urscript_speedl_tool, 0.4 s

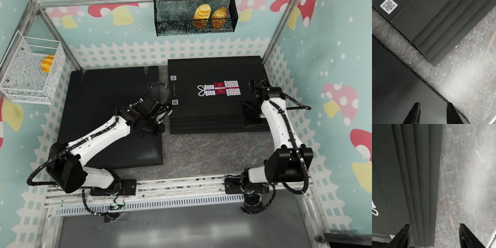R 283 797 433, -2 99 15, 9 15 -99, 55. L -106 826 403, 30 91 29, 71 -2 -70, 27. Camera 965, 1 89 46, 100 -1 0

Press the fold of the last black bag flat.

speedl(in_tool([0.000, 0.000, 0.000, 0.00, 0.00, 0.00]), a=5) # right
rq_move(102) # right
speedl(in_tool([0.000, 0.000, 0.001, 0.00, -0.01, 0.00]), a=5) # left
rq_move(178) # left
